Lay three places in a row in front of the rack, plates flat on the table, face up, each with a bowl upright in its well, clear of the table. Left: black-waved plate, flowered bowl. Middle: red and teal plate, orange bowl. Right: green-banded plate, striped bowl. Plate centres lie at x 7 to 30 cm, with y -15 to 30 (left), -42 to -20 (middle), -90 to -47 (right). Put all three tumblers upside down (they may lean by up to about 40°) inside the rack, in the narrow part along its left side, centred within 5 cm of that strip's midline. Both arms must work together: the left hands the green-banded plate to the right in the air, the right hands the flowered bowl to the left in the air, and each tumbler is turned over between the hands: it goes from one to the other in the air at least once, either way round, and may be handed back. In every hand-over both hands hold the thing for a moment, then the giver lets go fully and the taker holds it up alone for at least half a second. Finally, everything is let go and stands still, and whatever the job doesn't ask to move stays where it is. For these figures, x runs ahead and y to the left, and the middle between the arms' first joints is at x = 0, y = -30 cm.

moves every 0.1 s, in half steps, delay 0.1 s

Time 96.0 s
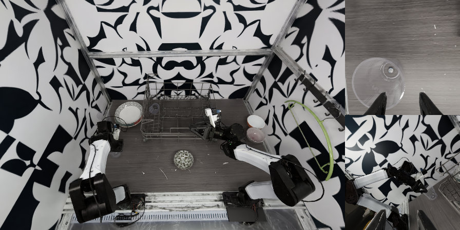C551 R520644347402481511497563578035 L419698350491594533600510499041

L494550531
L494544531
L495530525
L499516518
L500506512503498499472
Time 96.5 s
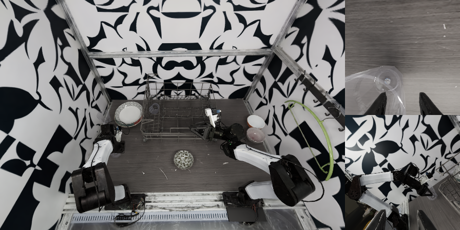C551 R520644347402481511497563578035 L418707353491594534600510500041

L501506507501498498472
L503506504498498499484
L503508502
L503508499
L502504501
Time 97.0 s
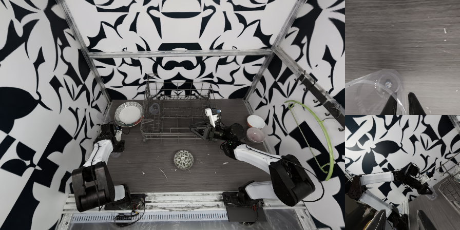C551 R520644347402481511497563578035 L418707354490593535600510501013

L503502499500500500488
L502500501500500500488
L500500500500500500492
L500500500500500500492
L500500500500500500492
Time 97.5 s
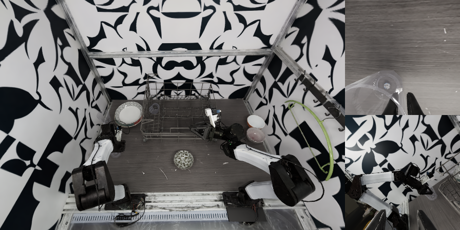C551 R520644347402481511497563578035 L418708354491593535600509501010

L500486500
L500472500
L500444500
L499418502
L497396505
L498390499
L500422491
